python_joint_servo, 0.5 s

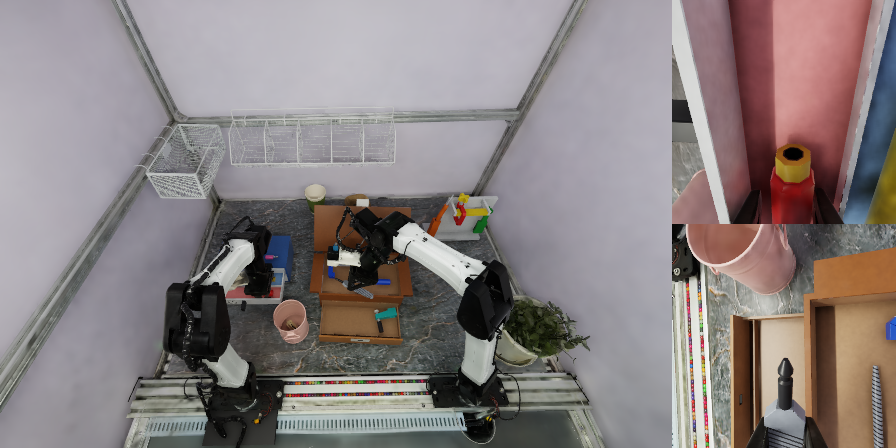R joints 39 110 99 -72 -31 -41, 248 9 165, -24 48 -84, 95 -8 -31, 20. L joints -5 94 68 -69 -1 -94, 265 281 84, -10 1 -99, 100 -1 -10, 30. Camera -115 52 888, 63 0 -77, -1 -100 -1
right.servo_j([0.680, 1.915, 1.735, -1.265, -0.546, -0.709])
right.gripper.move(0.020)
left.servo_j([-0.085, 1.648, 1.184, -1.199, -0.022, -1.649])
left.gripper.move(0.030)

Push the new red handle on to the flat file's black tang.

right.gripper.move(0.000)
left.servo_j([-0.087, 1.649, 1.189, -1.193, -0.031, -1.643])
left.gripper.move(0.029)
